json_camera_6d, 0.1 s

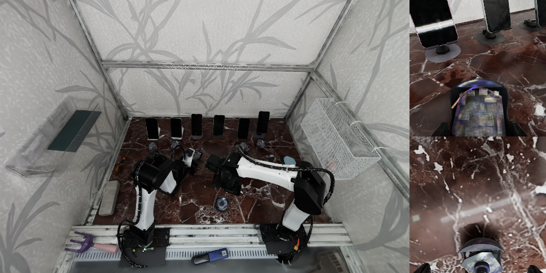R 96 254 793, -2 64 77, 95 25 -19, 84. L -62 123 949, 43 -48 76, 89 38 -27, 57. Camera 854, 3 -63 -78
{"right": {"position": [0.096, 0.254, 0.793], "rotation": [0.313, -0.728, 0.610, 0.950, 0.252, -0.187], "gripper": 0.084}, "left": {"position": [-0.062, 0.123, 0.949], "rotation": [0.159, -0.791, -0.591, 0.886, 0.378, -0.267], "gripper": 0.057}}

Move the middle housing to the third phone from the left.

{"right": {"position": [0.092, 0.281, 0.781], "rotation": [0.270, -0.743, 0.612, 0.962, 0.234, -0.140], "gripper": 0.084}, "left": {"position": [-0.079, 0.115, 0.970], "rotation": [0.162, -0.820, -0.550, 0.910, 0.339, -0.238], "gripper": 0.052}}
